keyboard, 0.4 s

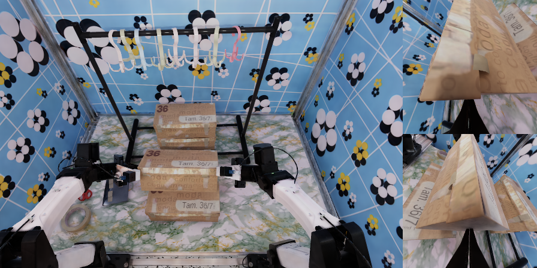R 65 699 394, -83 46 31, 7 -48 88, 0. L -231 688 407, 80 46 39, -4 69 -73, 0. Camera 879, -1 77 64, 100 1 0

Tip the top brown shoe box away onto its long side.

R> a2 f2 w31 k12 q1 L> d2 r1 w29 k12 j1
